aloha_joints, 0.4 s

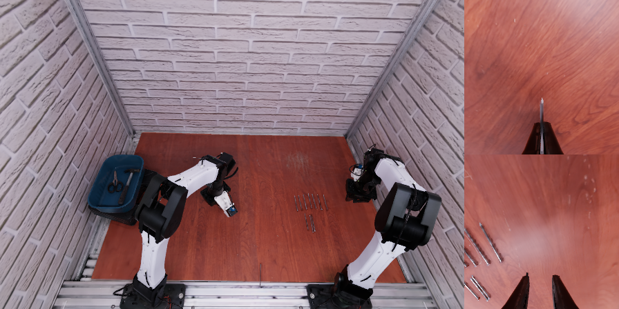R joints -21 108 83 -65 -1 -6, 327 -432 76, -1 1 -100, -27 -96 0, 22. L joints -30 116 86 -60 -1 111, 329 116 41, -1 1 -100, -63 78 1, 2. Camera -106 74 887, 63 -2 -78, 0 -100 3
[-0.522, 2.027, 1.501, -1.049, -0.015, 1.939, 0.02, -0.375, 1.889, 1.445, -1.128, -0.010, -0.103, 0.25]

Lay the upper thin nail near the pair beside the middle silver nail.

[-0.520, 2.035, 1.510, -1.050, -0.013, 1.936, 0.00, -0.375, 1.889, 1.445, -1.128, -0.010, -0.103, 0.25]
